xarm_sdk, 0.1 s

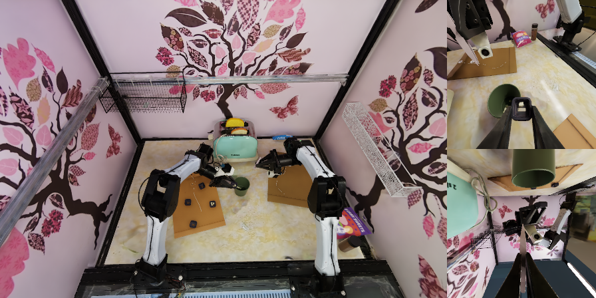R 436 -80 204, -13 97 -19, -99 -13 3, 9. L 368 42 133, -18 -87 -45, -97 22 -4, 30. Camera -85 39 907, 65 5 -76, 8 -100 0
right.set_servo_cartesian([435.5, -80.3, 204.2, 170.3, 78.7, -92.0])
right.set_gripper_position(83)
left.set_servo_cartesian([368.3, 42.2, 133.3, -175.2, -63.1, -107.1])
left.set_gripper_position(275)

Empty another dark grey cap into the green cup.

right.set_servo_cartesian([420.2, -53.7, 209.0, 180.3, 78.2, -78.3])
right.set_gripper_position(0)
left.set_servo_cartesian([382.7, 18.7, 137.8, -179.7, -64.8, -106.6])
left.set_gripper_position(178)
